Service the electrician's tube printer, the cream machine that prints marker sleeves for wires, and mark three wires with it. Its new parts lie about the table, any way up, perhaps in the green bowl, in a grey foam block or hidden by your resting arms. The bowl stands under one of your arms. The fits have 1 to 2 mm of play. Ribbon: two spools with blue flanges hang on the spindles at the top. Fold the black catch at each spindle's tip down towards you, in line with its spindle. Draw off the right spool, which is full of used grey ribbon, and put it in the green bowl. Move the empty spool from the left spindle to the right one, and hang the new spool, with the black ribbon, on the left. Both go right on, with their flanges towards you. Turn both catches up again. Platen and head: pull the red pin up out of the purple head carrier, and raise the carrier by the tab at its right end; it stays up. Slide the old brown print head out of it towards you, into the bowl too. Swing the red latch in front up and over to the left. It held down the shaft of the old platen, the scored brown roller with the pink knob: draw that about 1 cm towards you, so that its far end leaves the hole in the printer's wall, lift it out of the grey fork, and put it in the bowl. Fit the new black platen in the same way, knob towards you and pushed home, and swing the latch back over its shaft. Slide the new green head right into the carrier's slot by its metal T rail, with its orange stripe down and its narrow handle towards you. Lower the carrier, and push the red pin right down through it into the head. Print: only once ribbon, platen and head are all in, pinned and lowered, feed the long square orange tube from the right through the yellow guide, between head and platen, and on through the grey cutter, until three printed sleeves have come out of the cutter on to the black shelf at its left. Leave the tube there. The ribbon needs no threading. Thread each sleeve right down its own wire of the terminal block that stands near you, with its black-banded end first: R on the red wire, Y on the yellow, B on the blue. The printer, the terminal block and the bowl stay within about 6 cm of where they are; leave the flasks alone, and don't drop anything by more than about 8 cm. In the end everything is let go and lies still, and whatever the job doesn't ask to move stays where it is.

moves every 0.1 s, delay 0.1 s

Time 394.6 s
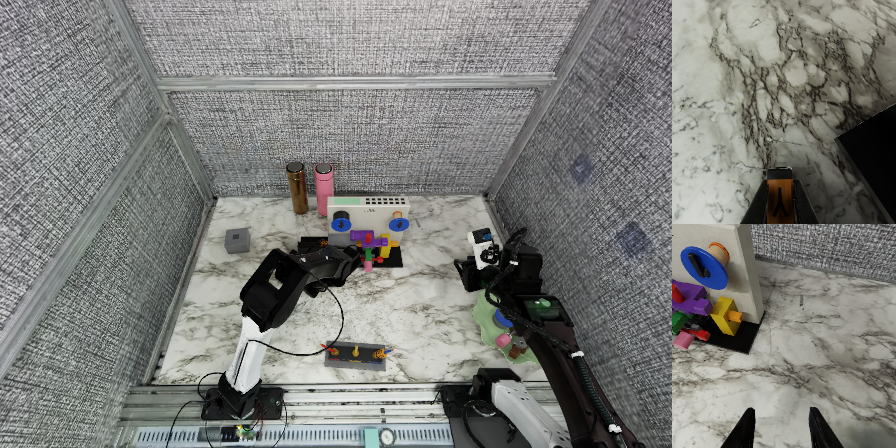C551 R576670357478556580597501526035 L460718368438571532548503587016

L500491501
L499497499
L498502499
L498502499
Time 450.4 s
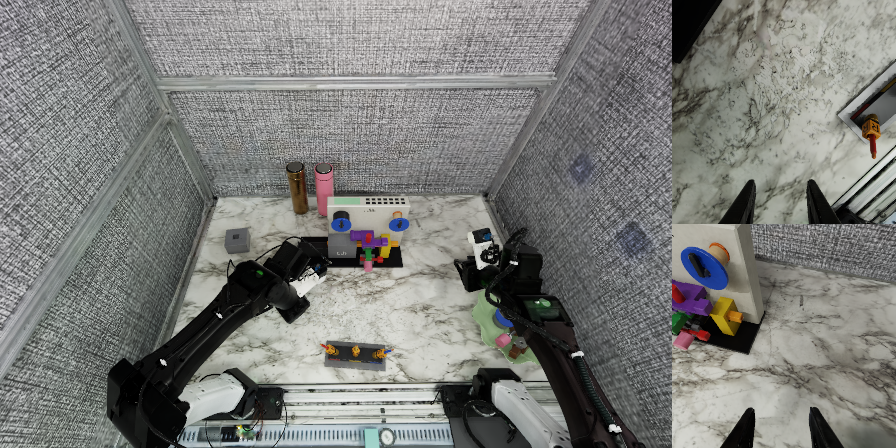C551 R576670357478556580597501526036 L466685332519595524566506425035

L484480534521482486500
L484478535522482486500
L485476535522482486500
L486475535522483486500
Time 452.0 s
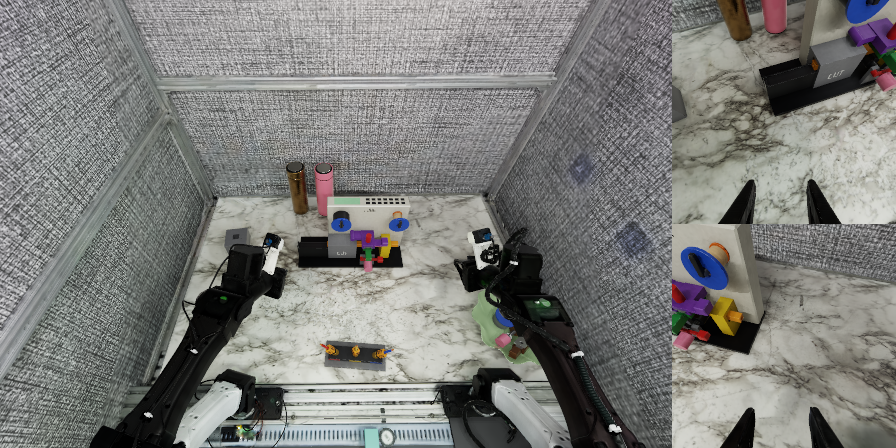C551 R576670357478556580597501526036 L453675353523567570595502467035

L491481514513493496500
L492482512511495497500
L494483510510496498500
L494485508509496499500
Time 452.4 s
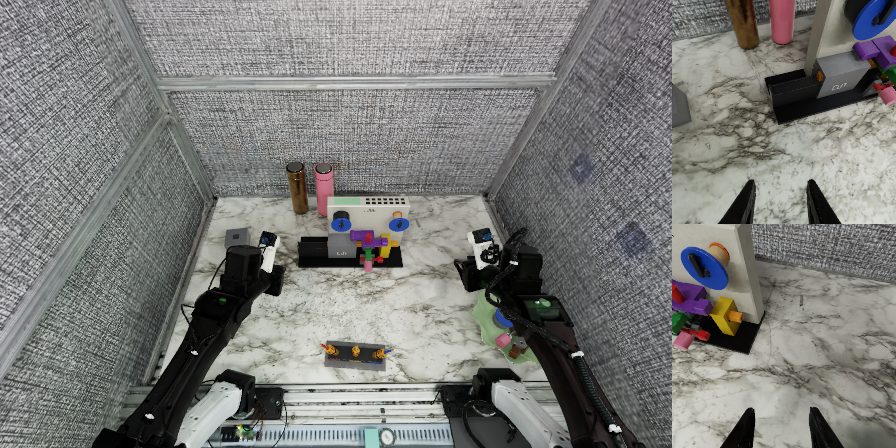C551 R576670357478556580597501526036 L452674355522564574596500471035

L494486508509497499500
L495486507508497499500
L495488506507497500500
L497491505505498500500
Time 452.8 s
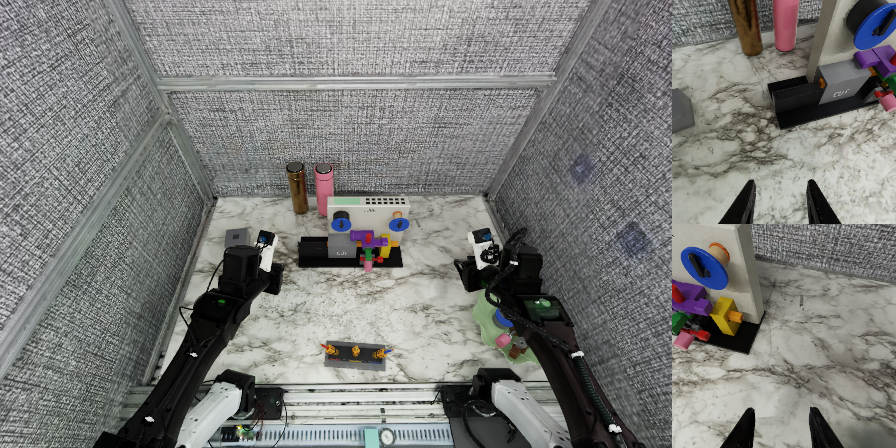C551 R576670357478556580597501526036 L451672356522561576596500472035

L497495503503499500500
L498498502
hold
hold
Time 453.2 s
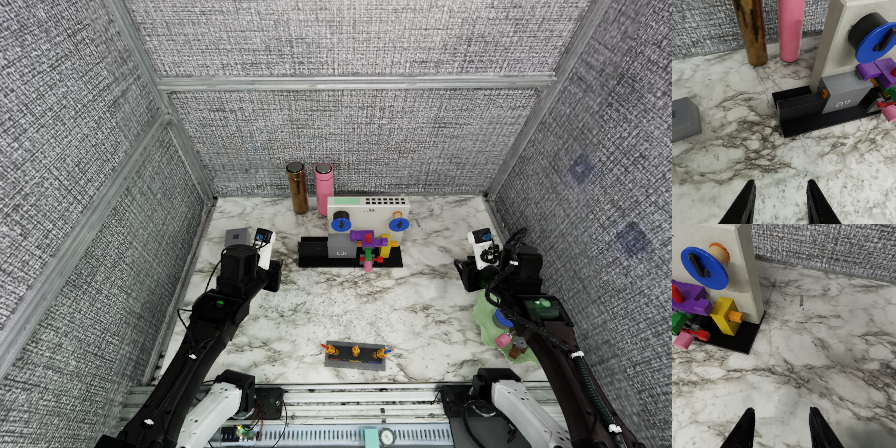C551 R576670357478556580597501526036 L450670357521557579597501474035

hold
L501502499
L501502499
hold
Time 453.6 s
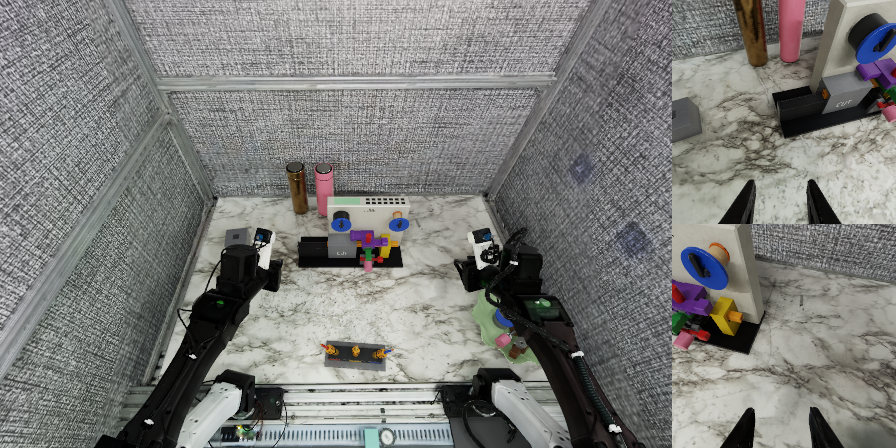C551 R576670357478556580597501526036 L450670357521557579597501474035

hold
hold
hold
hold
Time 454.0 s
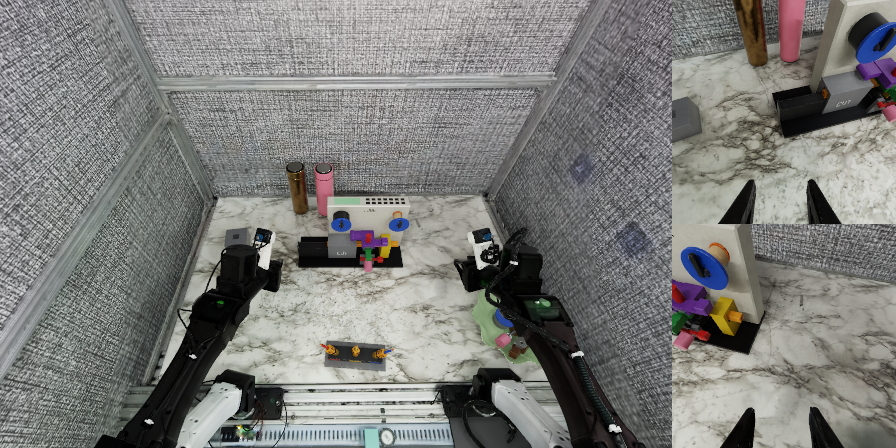C551 R576670357478556580597501526036 L450670357521558579597501474035

hold
hold
hold
hold
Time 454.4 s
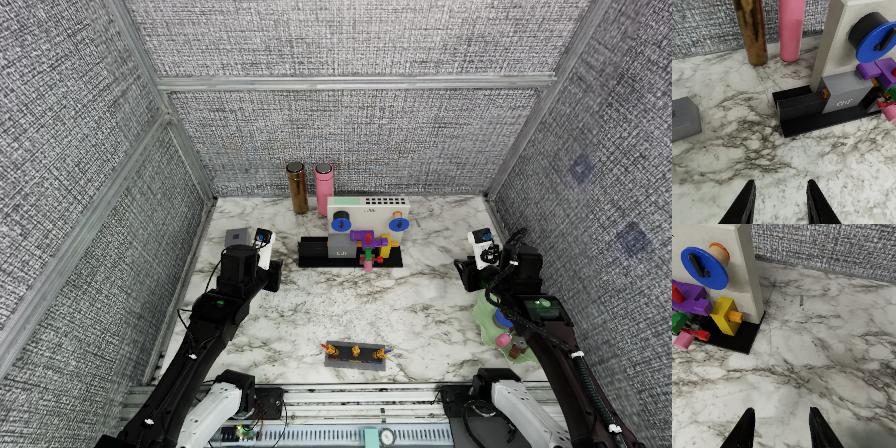C551 R576670357478556580597501526036 L450670357521558579597501474035

done
